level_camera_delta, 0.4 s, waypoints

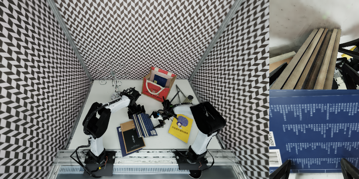R 134 763 270, -82 52 -26, -29 1 96, 84. L 31 727 311, 43 88 -18, 89 -38 27, 93. Camera 796, -1 78 63, 100 1 0

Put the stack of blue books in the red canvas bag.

R502507499503498497501 L507493502501500502500
